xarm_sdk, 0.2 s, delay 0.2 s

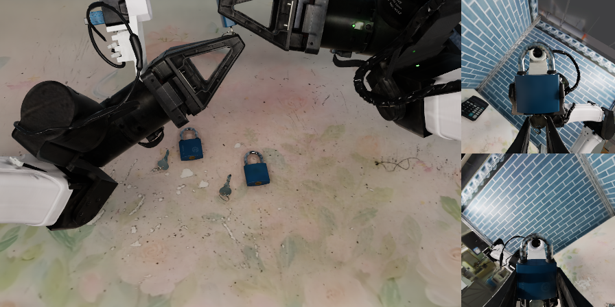R 302 -2 363, 5 99 14, 78 5 -62, 45. L 276 -1 331, 39 -83 41, -79 -6 61, 19. Camera -117 -12 716, 56 2 -83, 2 -100 -1
right.set_servo_cartesian([301.9, -2.1, 362.8, -77.4, -50.2, -12.8])
right.set_gripper_position(413)
left.set_servo_cartesian([275.7, -0.8, 330.6, 56.1, -42.5, 49.4])
left.set_gripper_position(174)

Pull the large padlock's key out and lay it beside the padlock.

right.set_servo_cartesian([310.2, -5.9, 380.5, -72.7, -52.1, -19.7])
right.set_gripper_position(0)
left.set_servo_cartesian([267.4, -11.0, 308.0, 61.7, -43.3, 42.3])
left.set_gripper_position(122)
